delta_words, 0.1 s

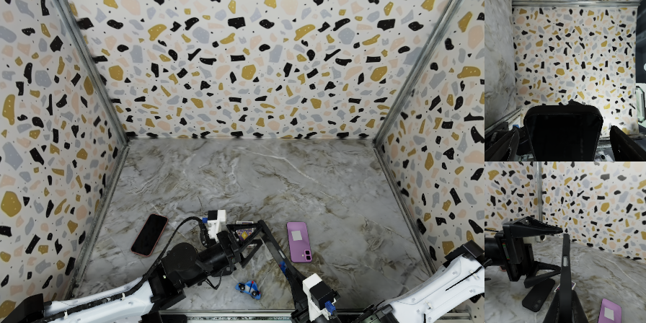R 117 600 197, -48 0 88, 88 -8 47, 9. L 44 618 292, 88 -9 46, -8 -100 -4, 86. Camera 889, 1 76 65, 100 -1 0

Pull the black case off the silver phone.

R close 9 L left 1 up 2 away 1 tipaway 0 open 1
